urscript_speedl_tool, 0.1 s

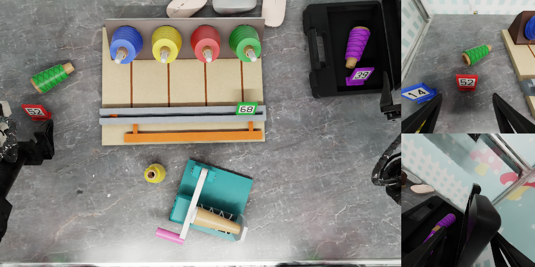R 434 557 178, -14 2 99, 77 -62 12, 71. L -357 658 82, 0 65 76, 100 0 0, 86. Camera 719, 3 99 10, 100 -3 0

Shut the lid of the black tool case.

speedl(in_tool([0.008, -0.123, 0.007, 0.25, -0.18, -0.67]), a=5) # right
rq_move(57) # right
speedl(in_tool([0.000, 0.000, 0.000, 0.00, 0.00, 0.00]), a=5) # left
rq_move(15) # left
